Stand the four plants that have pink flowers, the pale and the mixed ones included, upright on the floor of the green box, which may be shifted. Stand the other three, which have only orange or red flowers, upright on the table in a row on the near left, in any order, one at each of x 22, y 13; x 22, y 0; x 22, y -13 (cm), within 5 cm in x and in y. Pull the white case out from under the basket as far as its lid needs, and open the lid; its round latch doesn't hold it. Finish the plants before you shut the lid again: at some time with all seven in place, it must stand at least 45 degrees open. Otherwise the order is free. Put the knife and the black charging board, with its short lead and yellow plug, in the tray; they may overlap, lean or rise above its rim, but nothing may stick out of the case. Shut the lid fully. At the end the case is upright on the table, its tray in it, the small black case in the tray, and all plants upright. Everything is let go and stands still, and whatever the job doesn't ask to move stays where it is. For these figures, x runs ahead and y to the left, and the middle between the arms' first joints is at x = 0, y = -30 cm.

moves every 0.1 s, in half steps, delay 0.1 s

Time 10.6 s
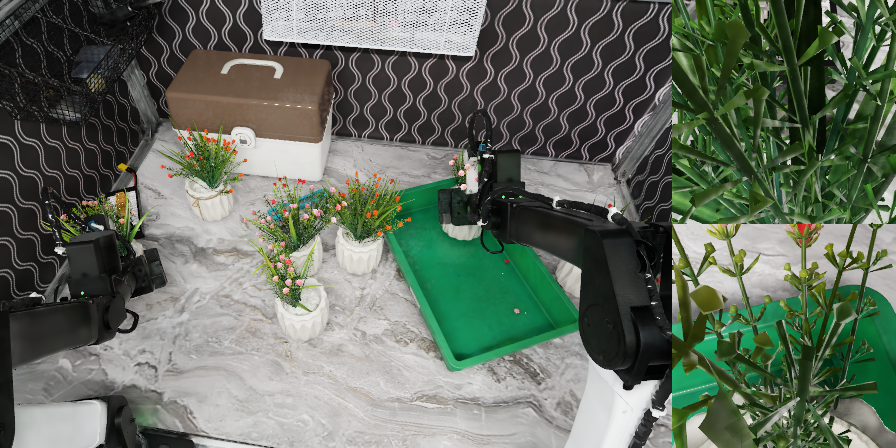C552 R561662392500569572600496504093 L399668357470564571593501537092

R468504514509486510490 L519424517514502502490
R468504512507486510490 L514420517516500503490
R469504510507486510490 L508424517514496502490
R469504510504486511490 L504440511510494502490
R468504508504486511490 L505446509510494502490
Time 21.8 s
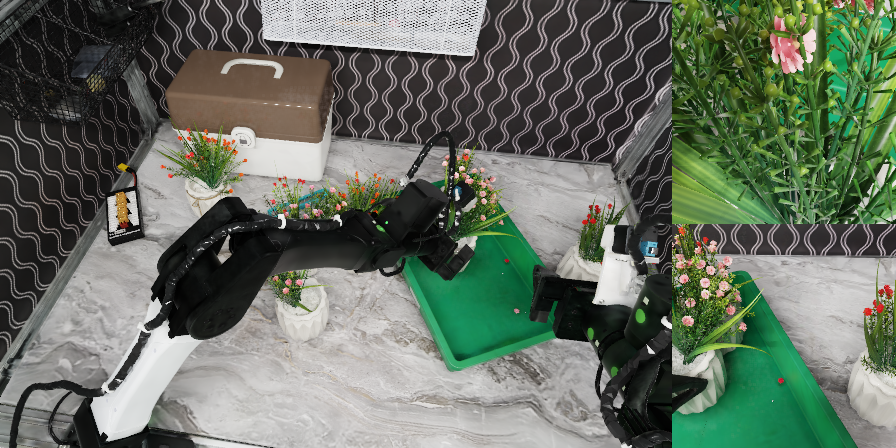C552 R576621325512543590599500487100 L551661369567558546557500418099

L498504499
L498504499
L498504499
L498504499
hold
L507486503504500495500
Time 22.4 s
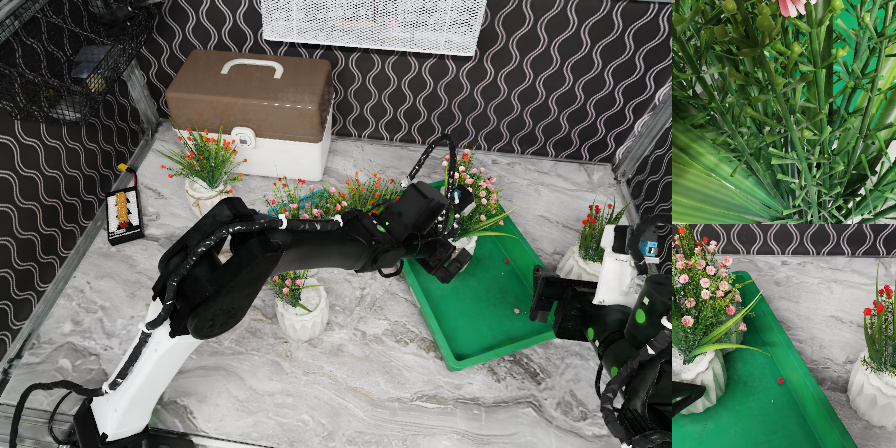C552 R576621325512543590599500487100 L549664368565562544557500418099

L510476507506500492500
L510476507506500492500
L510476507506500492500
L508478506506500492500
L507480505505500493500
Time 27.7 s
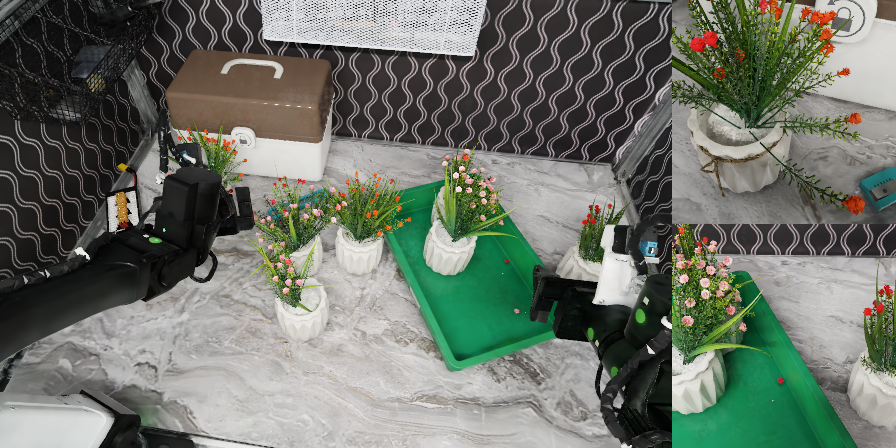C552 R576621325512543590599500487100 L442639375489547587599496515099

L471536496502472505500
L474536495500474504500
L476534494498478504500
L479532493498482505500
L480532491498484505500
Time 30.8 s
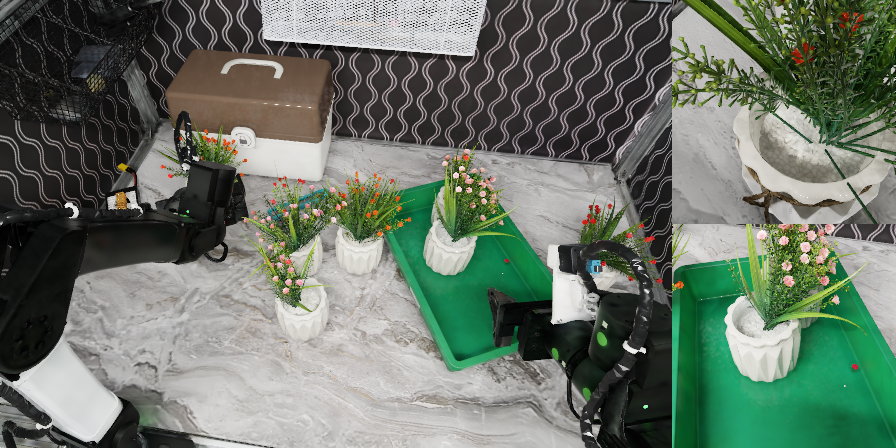C552 R560629323489545589599501512100 L432655388469555577593503535099

R414518497506458501500 L499522576494514493500
R416520498505460502500 L499524572498510495500
R413520499505460502500 L498522574504508495500
R409522497505458502500 L501510568509508495500
R409522497505458502500 L499502563511506496500
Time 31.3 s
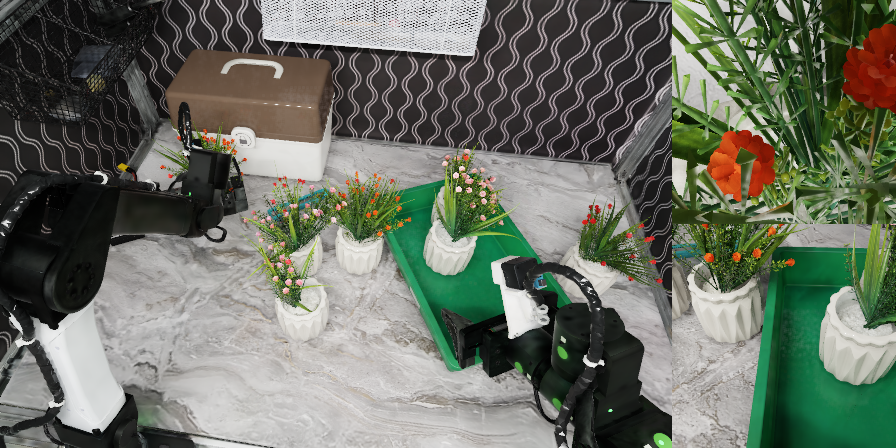C552 R544635322465545583593502538100 L429665399473562573595504532099

R409518497507458503500 L499488556513506495500
R409516497507458503500 L503482552513506495500
R408514496509456504500 L504476541513506495500
R408512496508456506500 L507476534512504497500
R407510494510456507500 L507474529512504497460
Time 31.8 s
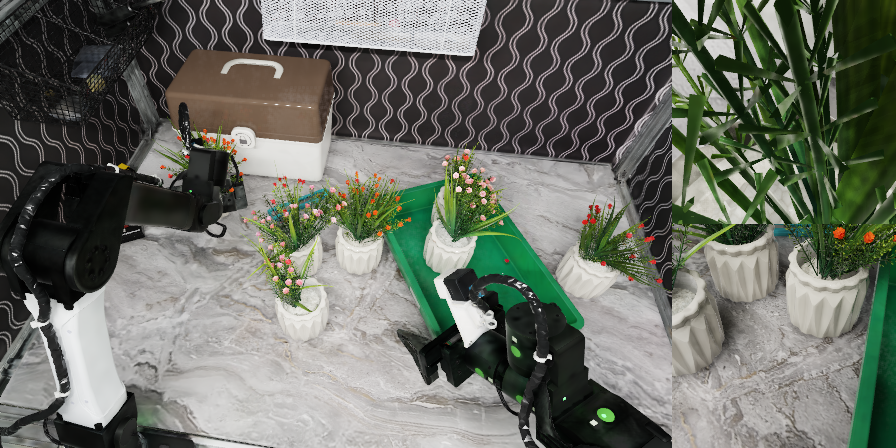C552 R527643320445546570580503561100 L428668404474562574595504531099

R405508493509456509500 L508474527511504496460
R407506492511456509500 L503468523511502496460
R412506492511456509500 L502460521511502496460
R429496493511464509500 L494440513511502496460
R446484494511472509500 L490424507511502496490
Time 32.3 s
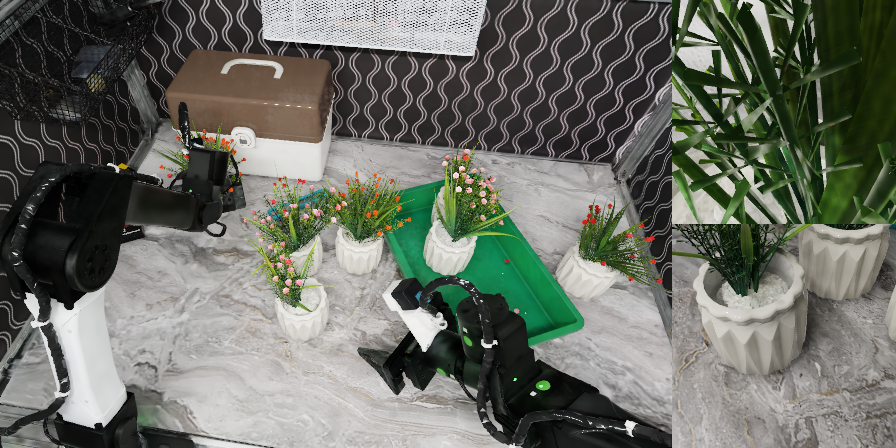C552 R512651319430548553562505578100 L428668404474562574595503530092

R462476496511482509500 L489418504511502496490
R472474499510488507500 L489406504514502498490
R478478501508492506500 L492402508517502497490
R484482502507494503500 L496406509517502497490
R486484502505494502500 L496412509517500497490
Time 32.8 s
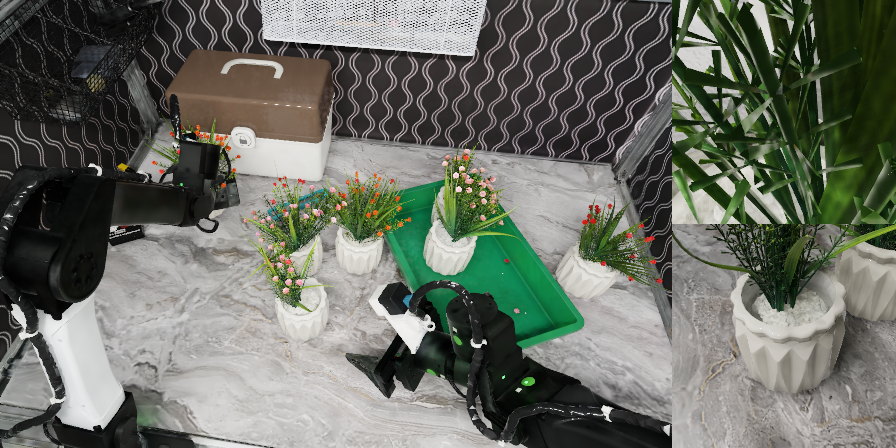C552 R508651318425545548555504583100 L426664402475565572596504529092

R488484501505494502500 L495418511517500497490
R488484501505494504500 L496420514519500497490
R488486501503496503500 L495416515519500497490
R490490502 L495412515521500496490
R495494502 L497410516521500496490
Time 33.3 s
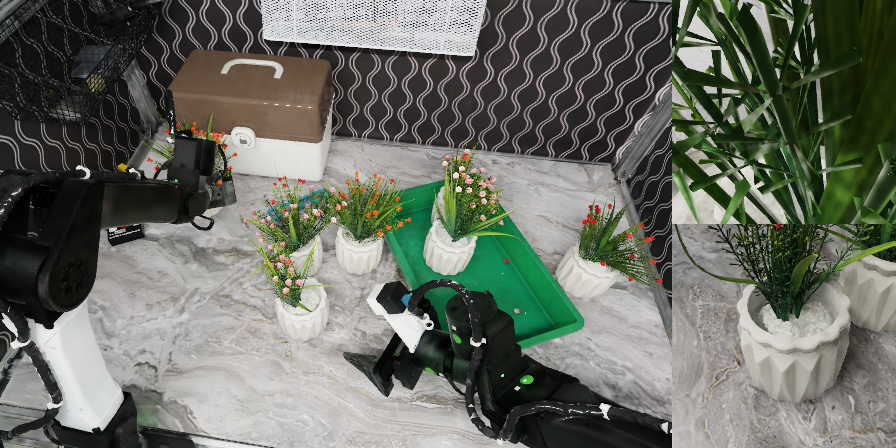C552 R506649318423543547554503584100 L425661400475566571595505529092

L498414519521500496490
L499420522521500496490
L499426522521500496490
L500426524521500496490
L500426524521500496490
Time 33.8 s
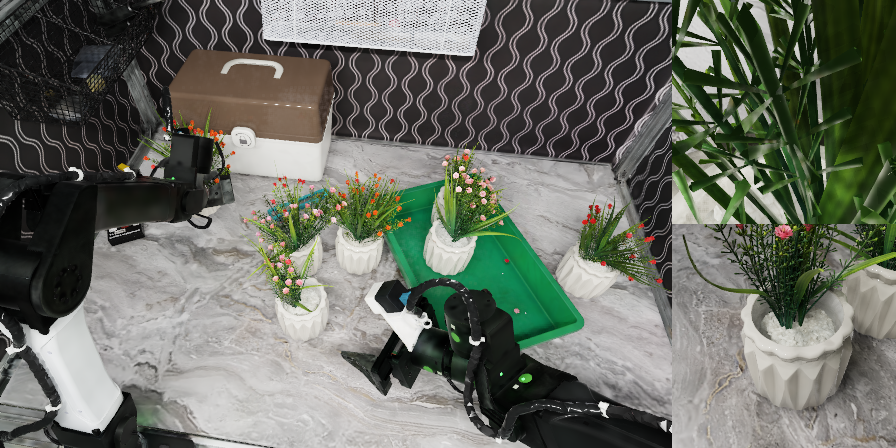C552 R506648318423542547553503585100 L425660399475566571595505529092

L500426524521500496490
L501430522521500496490
L501448518517500497490
L501474512510502498490
L501496507
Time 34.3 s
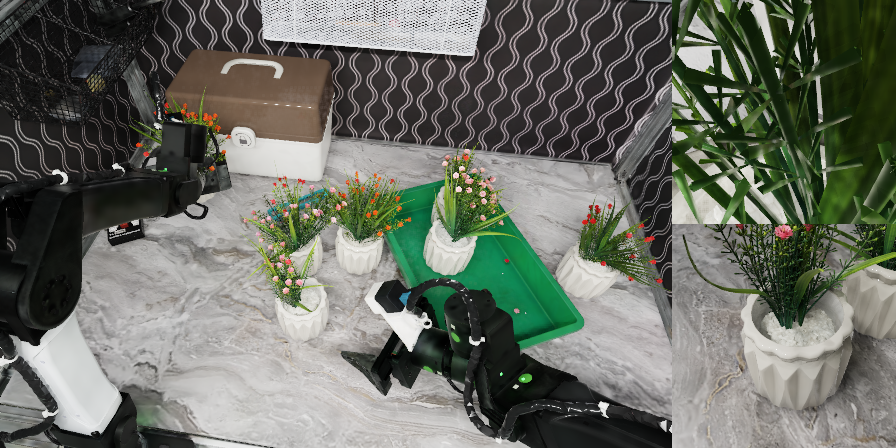C552 R506648318422542547553503585100 L425651402476560576595501530092

L503504503
L503504503
L502506501
L502506501
L500506500
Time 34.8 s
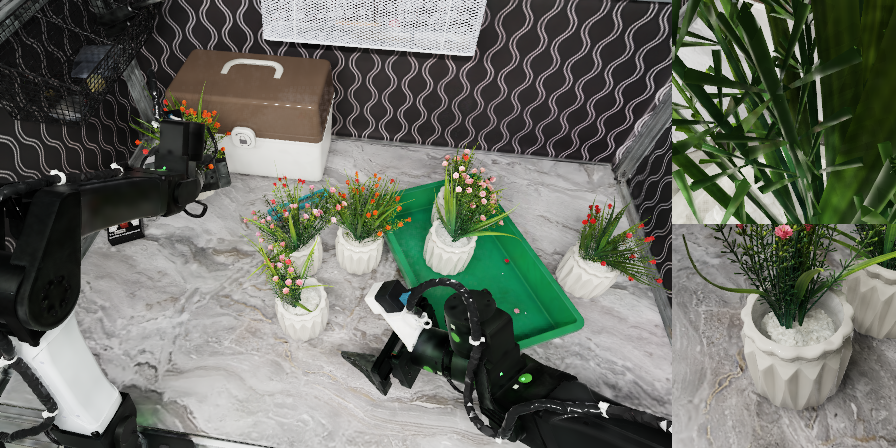C552 R506648318423542547553503585100 L425650402476559577596500529092

L500508500
L501508498
L501508498
L501508498
R494504504501502498500 L496508489
R488506508499504497500 L491508481499498502490
R471512522498510495500 L480508456497496501490
R454510534501514494500 L468508433497494501490
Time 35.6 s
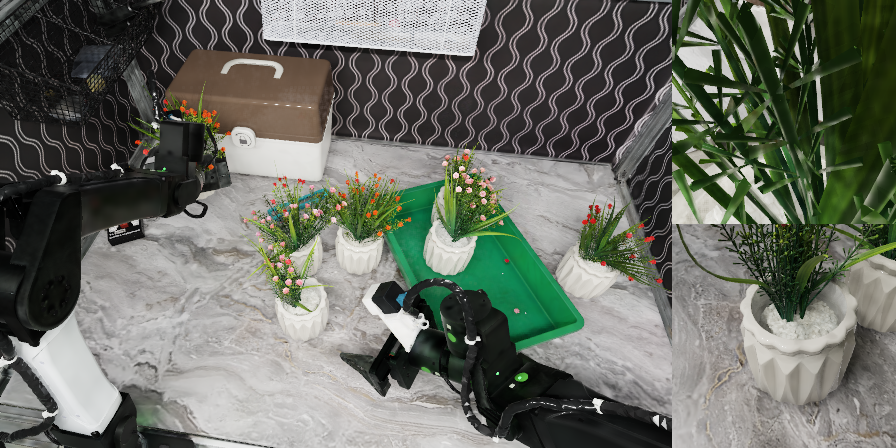C552 R505651318423545546553503585100 L425650402477559577596500529092

R442512547501520494500 L458494418500492500490
R442512553501524494500 L454482416504492500490
R444514556501526494500 L456480417506492501490
R446514559500528496500 L458488416504494500490
R448520558502524496500 L460494417
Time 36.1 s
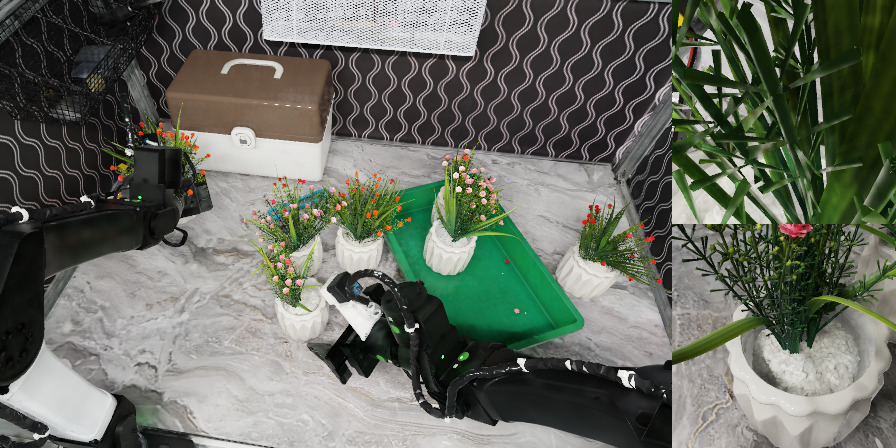C552 R492656325430552549559502581100 L417651386473560576594501533092

R449524556503520499500 L461500415500496500490
R454526554504514502500 L461500415
R456526550504510502500 L464504414498498499490
R461518544505506504500 L463510410
R464512537505506504500 L464516408493498501490
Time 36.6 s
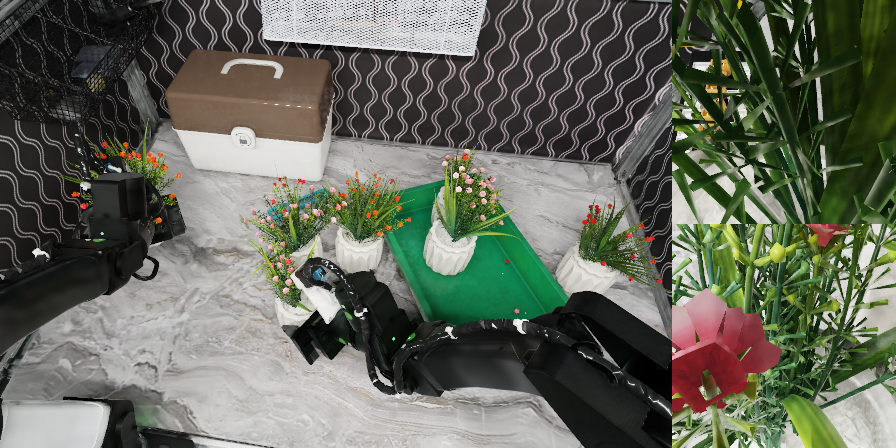C552 R482664335436554554564501576100 L408648371470556577593499537092

R475506526505506504500 L467522407491500500490
R482504521503504503500 L468526405489500500490
R488500512 L470528406487502499490
R492498508 L472532405487504499490
R496498505502504501460 L475538408486506498490
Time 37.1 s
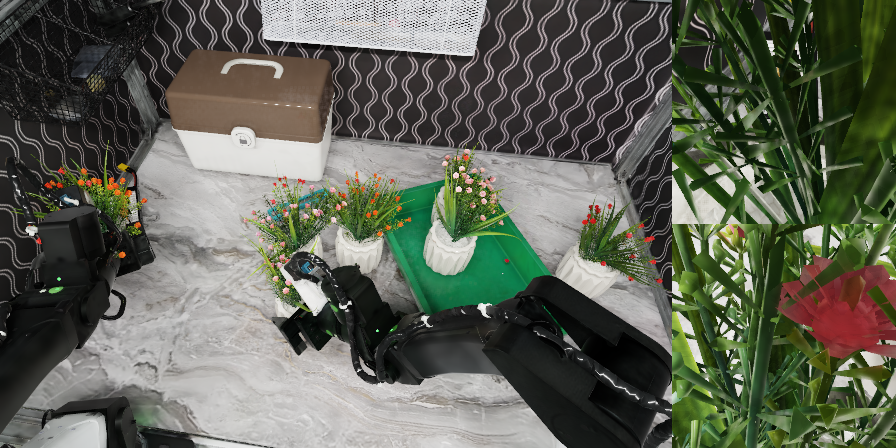C552 R478666339435553555565501576100 L399646355467554578591498541092

R498500504502504501460 L478546407484506497490
R502492505502504501460 L489558425482508496490
R506484507502504501460 L502568442483510495490
R513464510502504501460 L515578467485512495490
R520448513 L517578481487512494490
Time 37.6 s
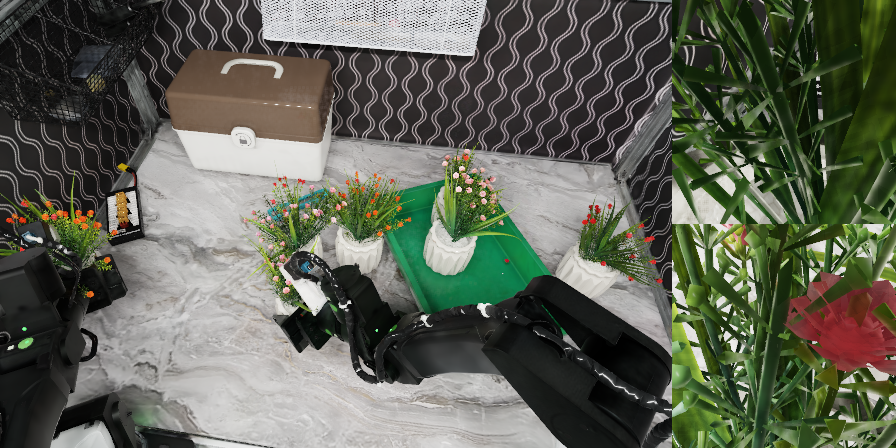C552 R478666339435553555565501576092 L392649341463554576590500543092

R519442511 L517560492491510496490
R518432514505502504490 L511538500497506497490
R511426516508502508490 L507520505
R504424515509500509490 L505518504
R502424514509498509490 L505520502
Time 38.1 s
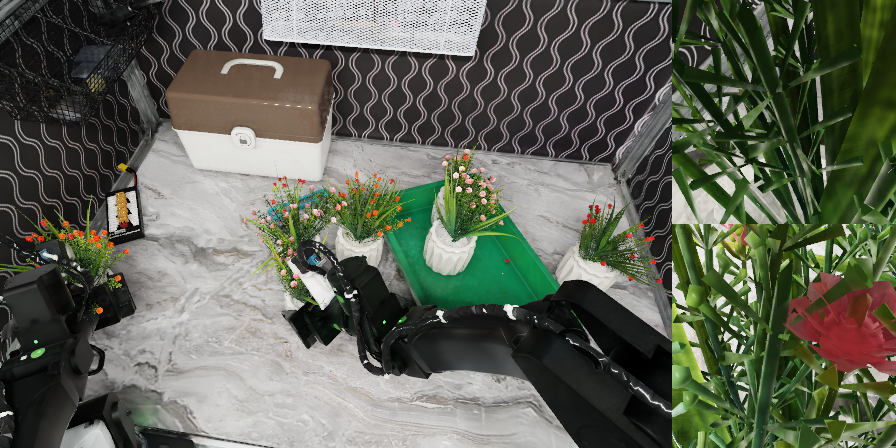C552 R482663339439557555567501574092 L393658339467559574591501541092

R501426513509498509490 L506522501
R499432513509498509490 L506520501
R499434513511498509490 L507520499
R499434513511498509490 L507522499
R499432513511498509490 L507526499
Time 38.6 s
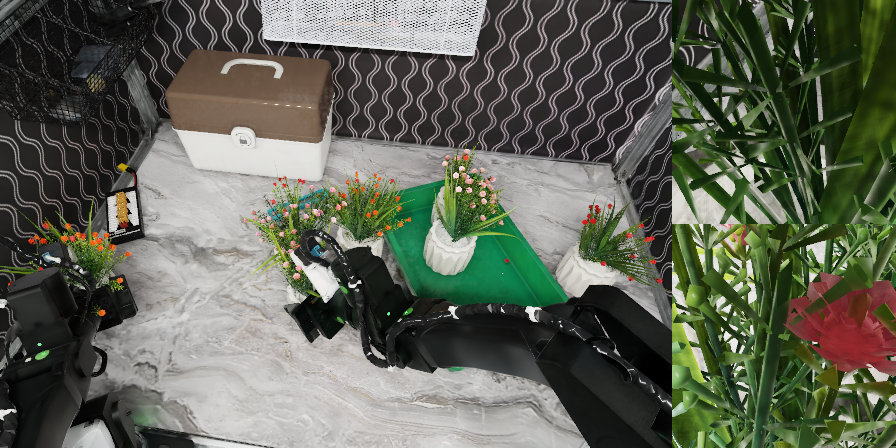C552 R484659340439558554567501574092 L393659339467558574591501541092

R496432514510498511490 L507522499
R494436513512498512490 L507518499
R493440512512498512490 L506510501
R493444510511498509490 L506510501
R493444510511498509490 L507512499501504498514
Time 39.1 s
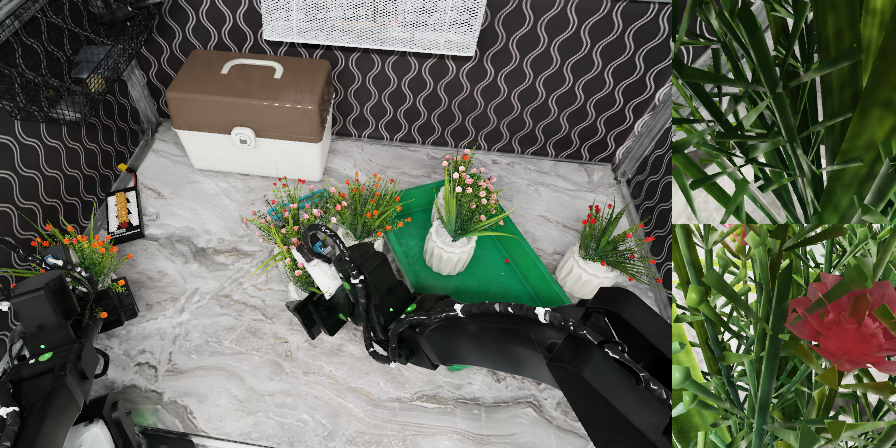C552 R484658340439558554567501574092 L393661339467558574591501541092

R493444510513498510490 L507514499499504497510
R493446512512498512490 L507512499499504497509
R493462510509498509490 L506518492495502498500
R495480507505500504490 L506524487491500496500
R495494502 L504524486491500496500
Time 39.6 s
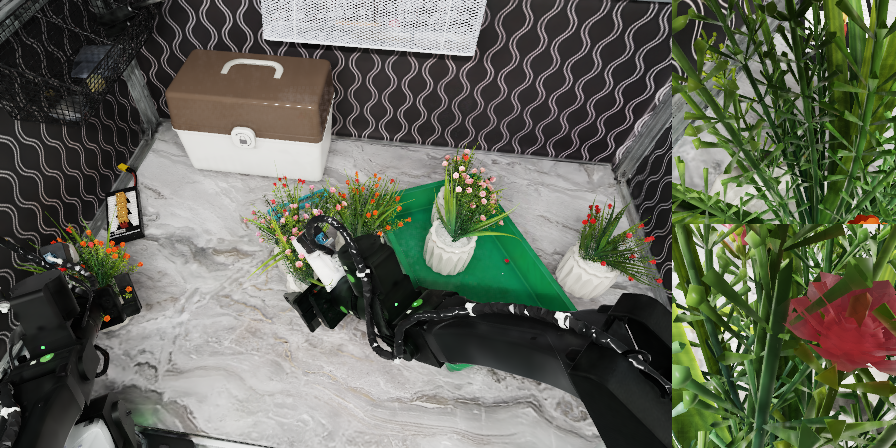C552 R484651341437553556566501575092 L393660341468555577592500539099

R497498501 L503518488493500497500
L504516491493500497500
L503512493495500498500
L502508495
L501504498
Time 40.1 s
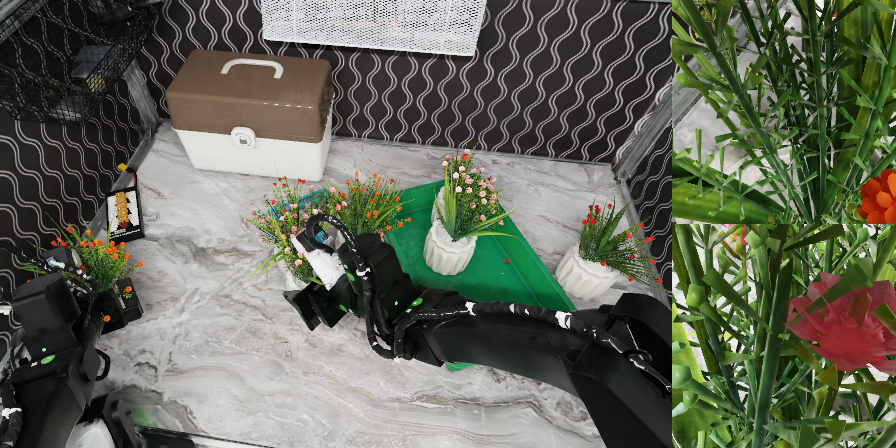C552 R484651342436553556566501575092 L394662339468557576592500539099

hold
hold
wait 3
R509498500500506500490 L502492496
R518494499500510500490 L503484493
R541482501500522500490 L507464484
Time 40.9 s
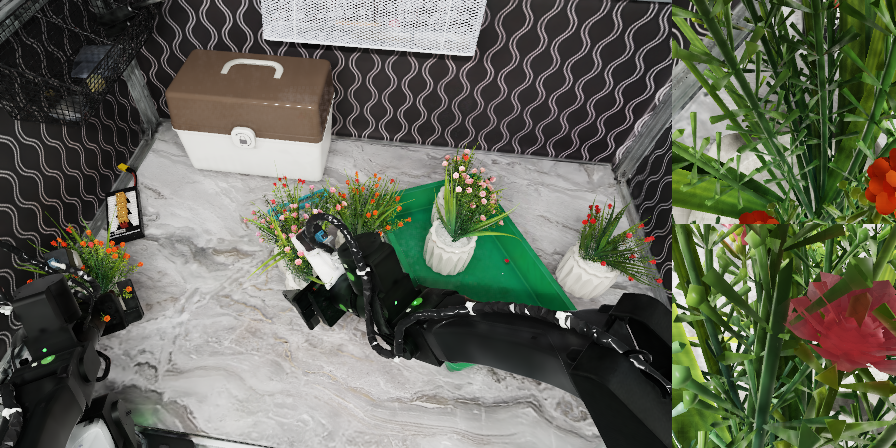C552 R484650342437553557567500574092 L394663339469559575592500539099

R563474497500534500490 L511446476
R586474494496542498490 L513428471
R599490489491548496490 L516424463
R603506489488548493490 L519436458493500497500
R610518489487550490490 L520446454489500495500
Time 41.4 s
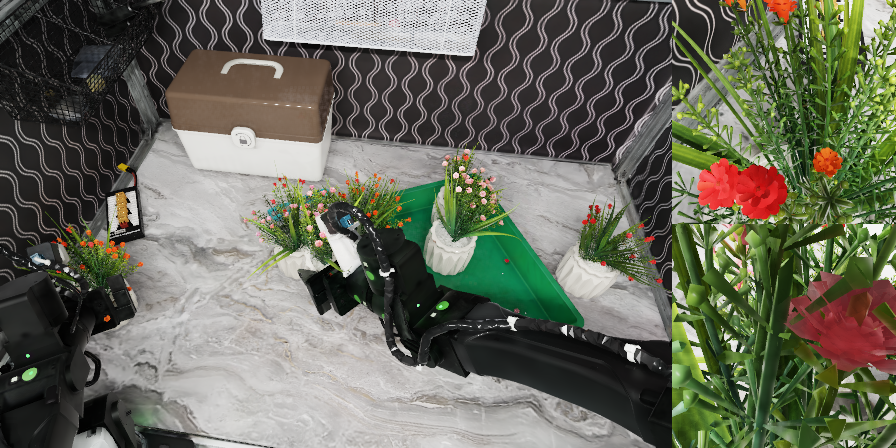C552 R493638343446546571580501560092 L396650335467554578592500539099

R612522488485548489490 L517460462491500496500
R614522489485546489490 L513472471493500497500
R616522490485544489490 L509486480495500498500
R618524491487544490490 L506488487
R618532486485540489490 L502484495
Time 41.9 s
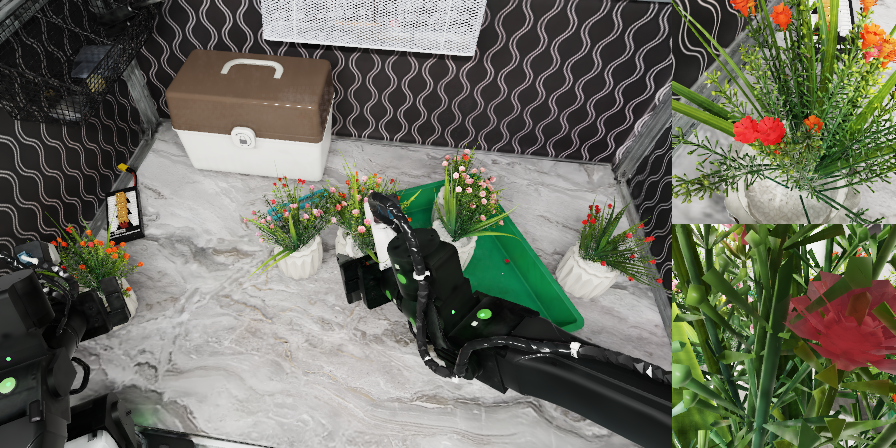C552 R510632343465546582592503538092 L398645329469559575592500539099

R616536486485536489490 L501478498
R614540485485532489490 L500476500
R612540484485528489490 L499474502505500502500
R608544484485522489490 L499478502505500502500
R606548483485518489490 L499488502
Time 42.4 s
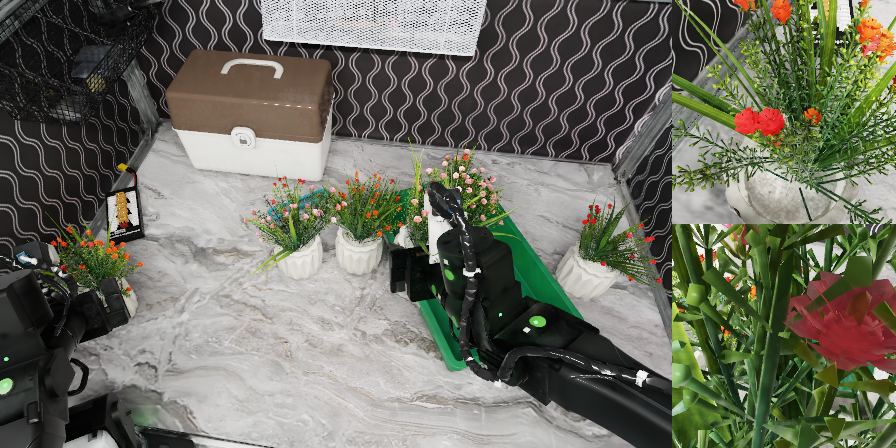C552 R530629344482546587598503519092 L398644329469559575592500539099

R599550485485512489490
R591552483483508488490
R584552489484504491490
R580550492484502493490
R576552501484500493490
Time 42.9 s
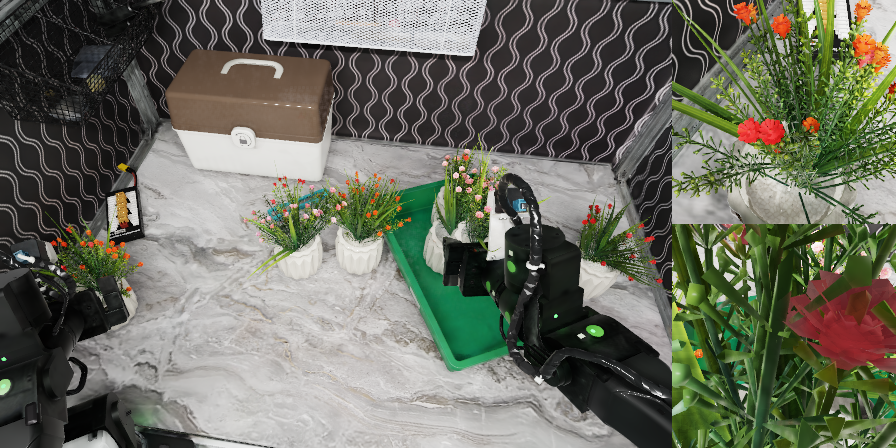C552 R551629345495546589600502505092 L398643329469558575592500539099

R569550507485498495490
R559552520485498495490
R548554534486496496490
R530562537490494498490
R520558535494494499490
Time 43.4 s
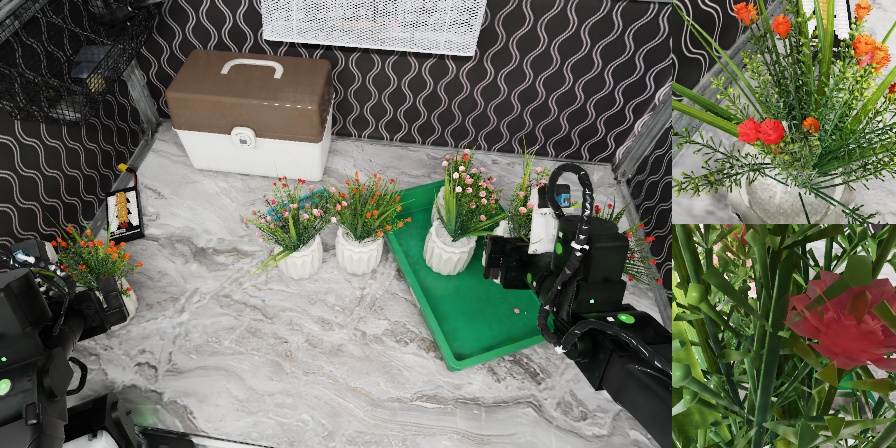C552 R567635349502551586600500498092 L398643329469558575592500539099

R507564525500492500490
R500582511500492500490
R496602500497494501490
R493606495496494500490
R495586498
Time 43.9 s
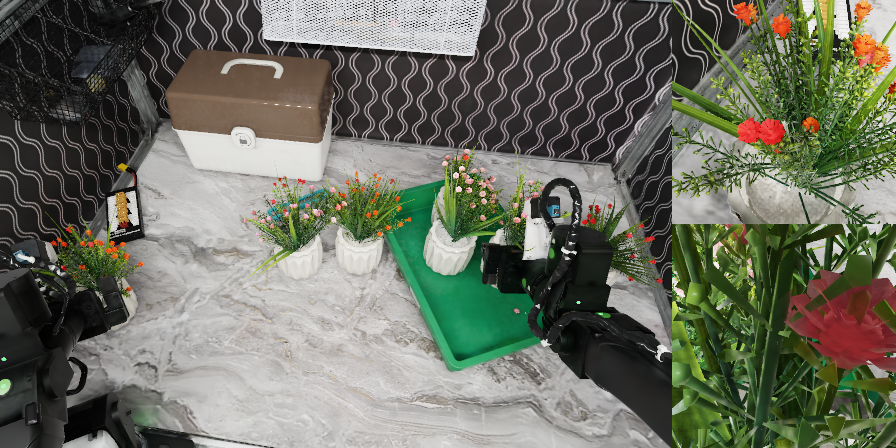C552 R570648353501552585600500499092 L398643329469558575592500539099

R496568498
R498552499
R499548497
R499544493
R498540490
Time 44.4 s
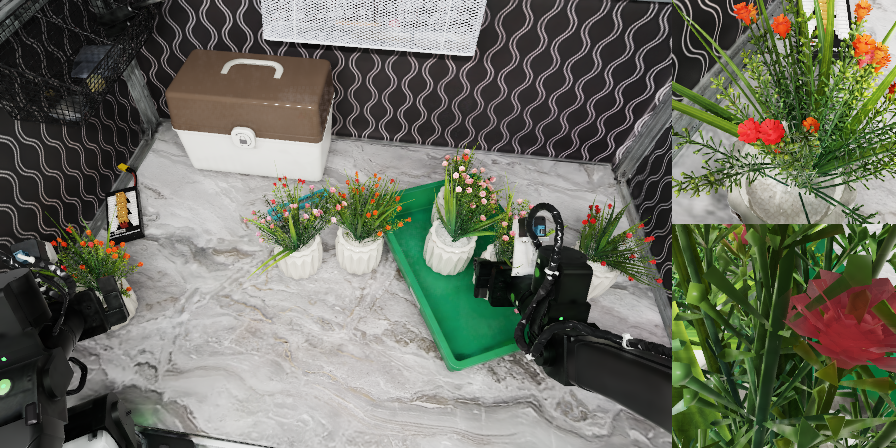C552 R569658354500551586600500500092 L398643329469558575592500539099

R499534488
R498532486
R498532484493498501490
R497536481491498500490
R497538481489498500514
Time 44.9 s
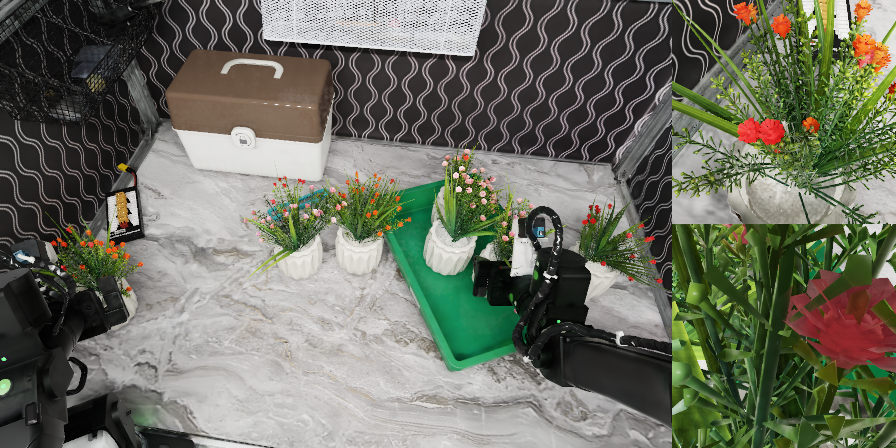C552 R569657355500548588600500500092 L398643329469558575592500539099

R498540479489498500510
R497536481489498500509
R498534484488498501500
R498534484487500501500
R499526487489500500500
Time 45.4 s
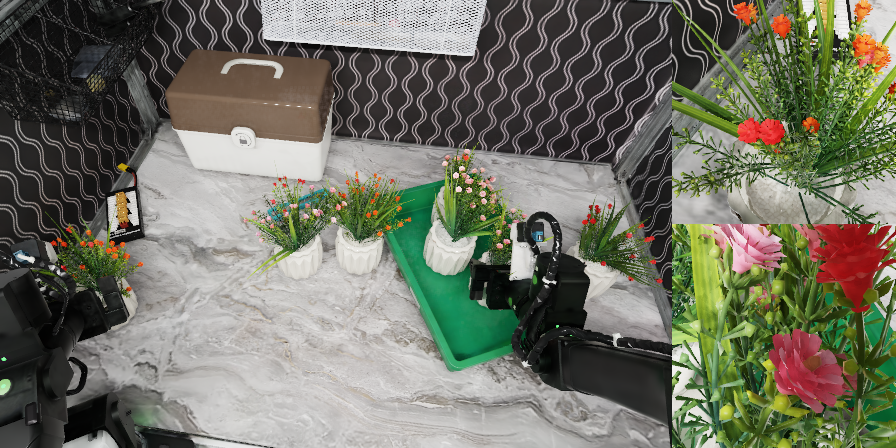C552 R569659354499548588600500501100 L398643329469558575592500539099

R499514482491500500500
R500506476494500499500
R500488456
R499468443
R499454432
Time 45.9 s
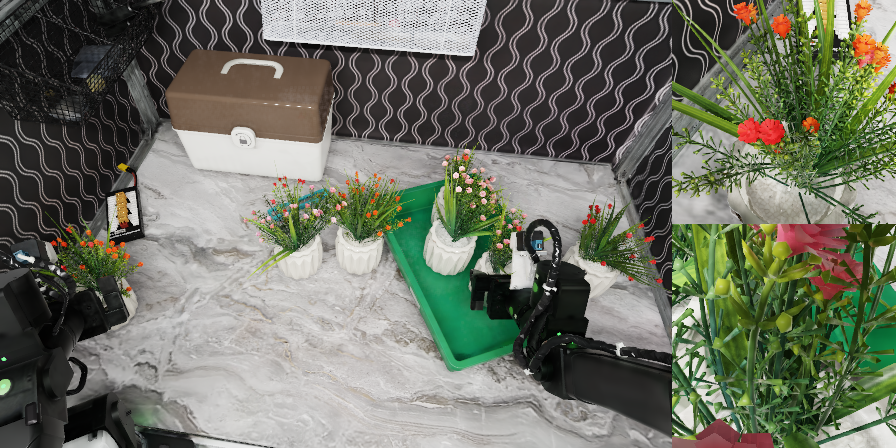C552 R569661349499551586600500501100 L398643329469558575592500539099

R500460426
R495478428491500500500
R489496432485500500500
R467506442485498500500
R446508450487498499500
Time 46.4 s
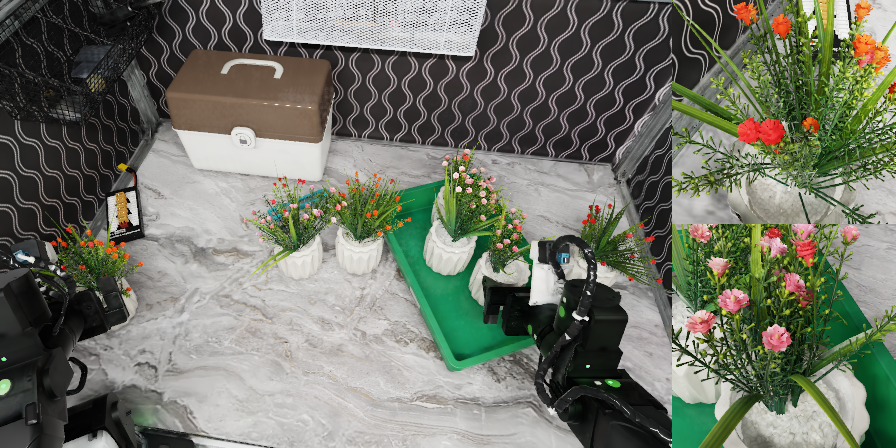C552 R568648338498545589600500502100 L398643329469558575592500539099

R432508461491500496500
R436506472495506496500
R442502483495506496500
R447492492499506497500
R445484502496500500500
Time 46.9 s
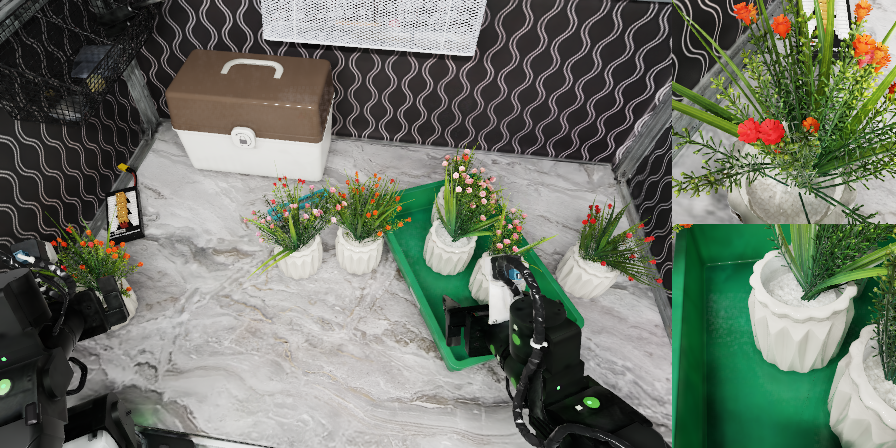C552 R550649332489548587599498513100 L398643329469558575592500539099

R434472510497492503500
R429464517496482505500
R423468516491474505500
R417472516489464506500
R407478513488456503500
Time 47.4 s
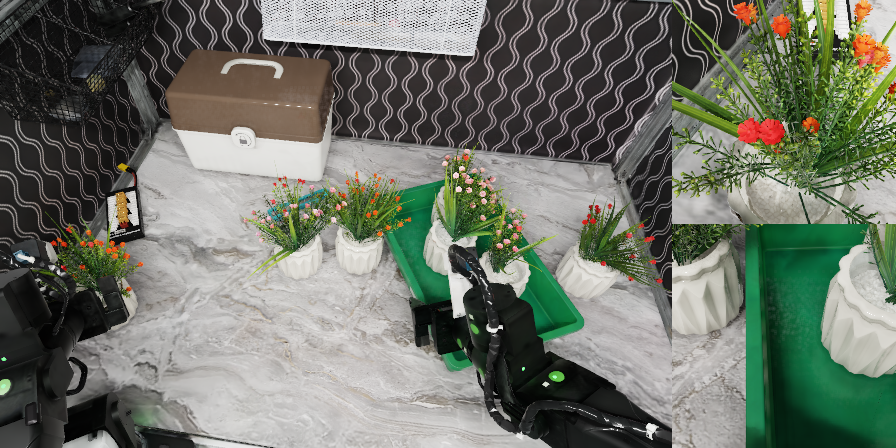C552 R537649333480555581597498525100 L398643329469558575592500539099

R401480511492450503500
R398480508497448501500
R398478508505448504500
R404470510510452507500
R418464512514462508500
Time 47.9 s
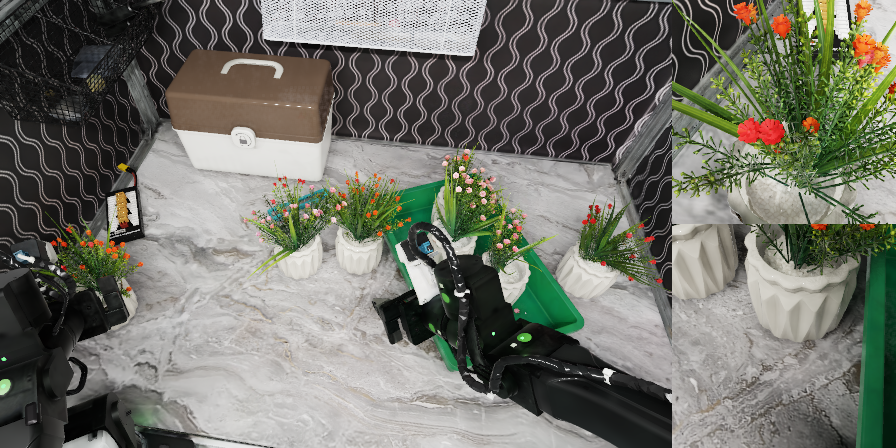C552 R521650335460561568586501550100 L398643329469558575592500539099

R427458512516468509500
R435456513517472510500
R442458512516476509500
R450462513514480508500
R456462511514482508500
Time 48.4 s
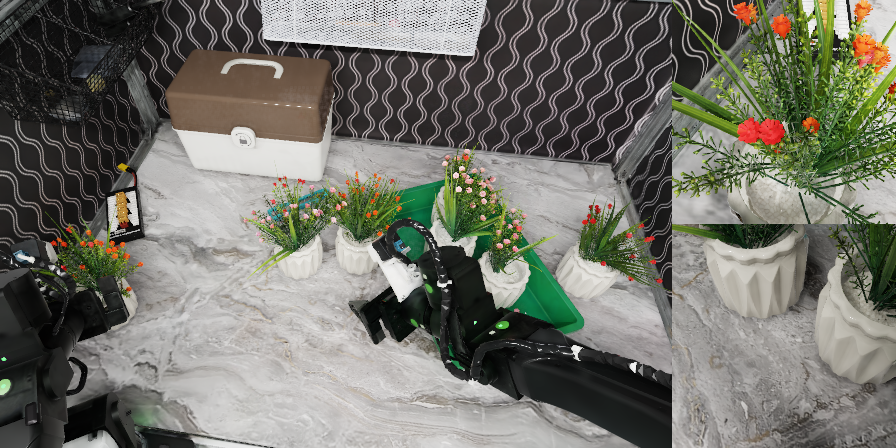C552 R511650336447558562576501565100 L398643329469558575592500539099

R460462511514484508500
R463464510512486507500
R463464510511486509500
R461466509511486509500
R466468507510488507500
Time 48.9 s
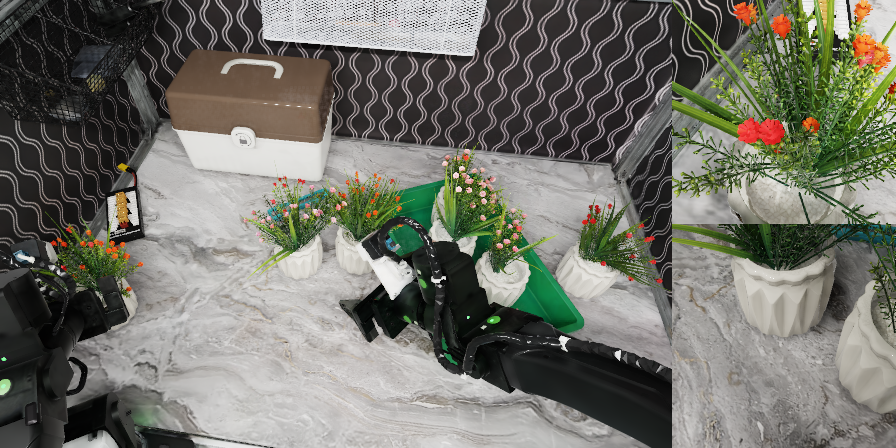C552 R507649337441555559571500570100 L398643329469558575592500539099

R473468508510492507500
R477466507510494507500
R482468507508496506500
R482470507507496505500
R482472505507496505500
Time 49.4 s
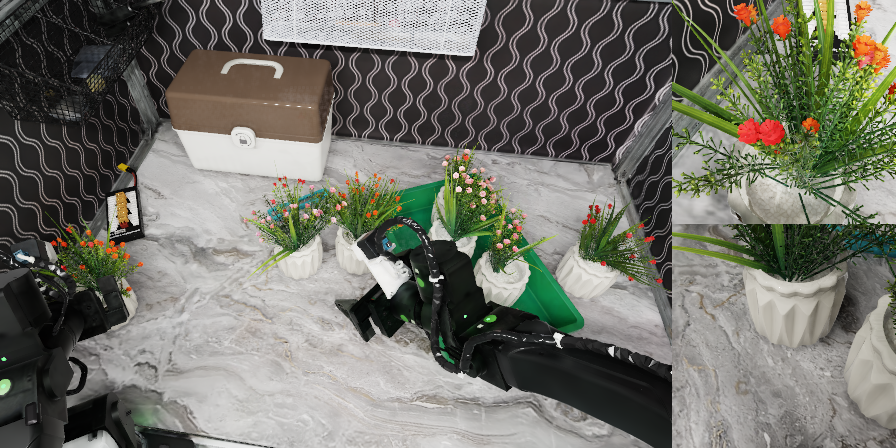C552 R505648337439554559569500572100 L398643329469558575592500539099

R485476504505498504500
R493488501
R497494501
hold
hold
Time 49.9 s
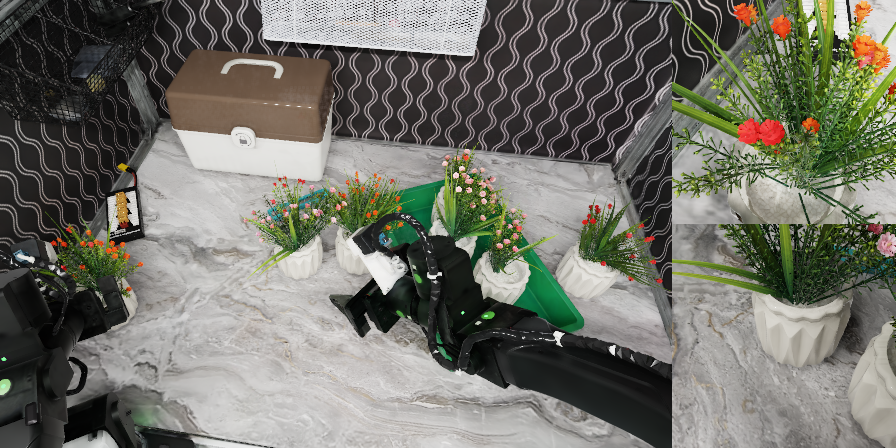C552 R503645338437551559568499573100 L398643329469558575592500539099

hold
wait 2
R494502504495498496500
R484502506492498492500
R464502517484492482500
R451510522474488471500
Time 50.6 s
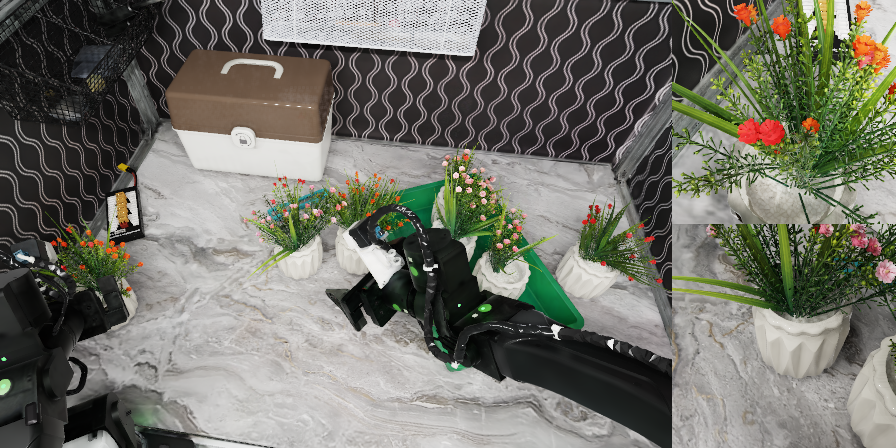C552 R501643340437551558567499574100 L398643329469558575592500539099

R448512529472482459500
R451518527471478452500
R466526522471472446500
R475530522472466444500
R496542524472460450500
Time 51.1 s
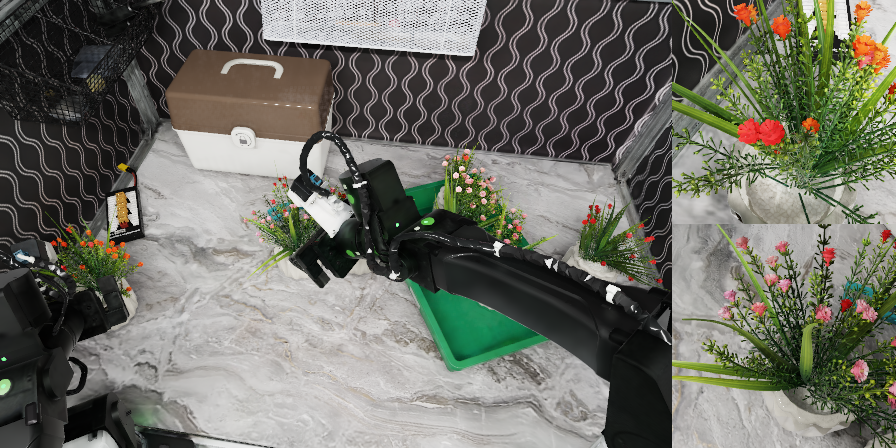C552 R486636352442567546558494581100 L398643329469558575592500539099

R510550526470454458500
R533564525470452469500
R545570527470452478500
R536576512473458486500
R517574501475462491500
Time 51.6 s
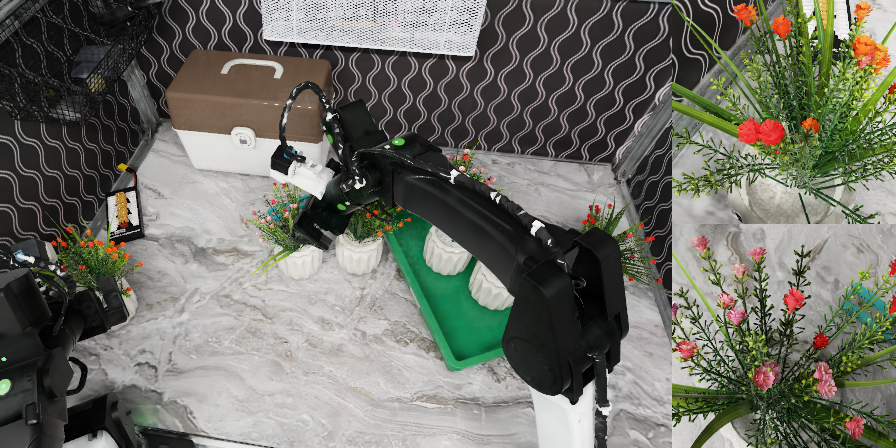C552 R485639365446580527536493593100 L398643329469558575592500539099

R496572485478472495500
R480568480484480497500
R478564480486488498500
R475560482489492500500
R473560488489494500500
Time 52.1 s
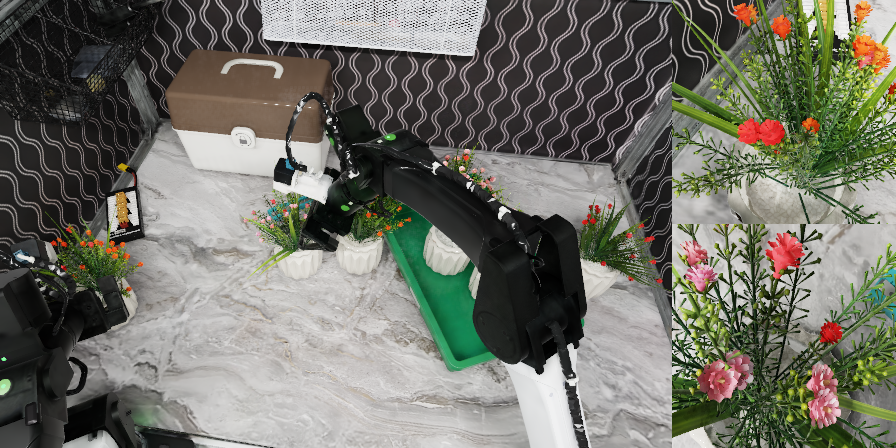C552 R484649367446582516525498597100 L398643329469558575592500539099

R474560491491496500500
R477562492490498498500
R479558493492498499500
R481554494492500499500
R483552495492500499500
